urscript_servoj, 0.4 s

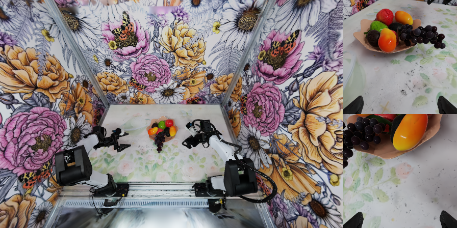R joints 7 77 48 -36 -33 -24, 281 -174 118, 28 59 -75, 67 -69 -29, 93. L joints 19 87 46 -43 65 82, 281 240 127, 33 -85 -42, -93 -37 1, 94. Camera -131 -58 889, 65 0 -76, 0 -100 0
servoj([0.1145, 1.3433, 0.8359, -0.6291, -0.5765, -0.4138]) # right
rq_move(4) # right
servoj([0.3395, 1.5126, 0.8046, -0.7462, 1.1338, 1.4298]) # left
rq_move(1) # left

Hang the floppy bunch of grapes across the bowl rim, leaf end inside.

servoj([-0.2157, 1.4196, 0.7038, -0.5006, -1.0976, -1.1560]) # right
rq_move(1) # right
rq_move(2) # left
